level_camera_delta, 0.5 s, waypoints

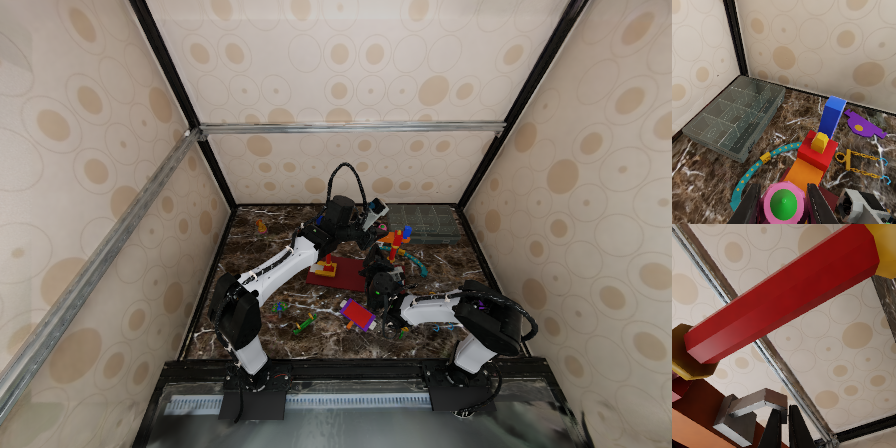R 133 669 460, 9 -2 100, -52 85 7, 3. L 142 587 473, 86 37 35, 37 0 -93, 27. Camera 897, 0 76 65, 100 0 0

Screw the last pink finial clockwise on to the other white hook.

R500500500500500500497 L496473504496488511529
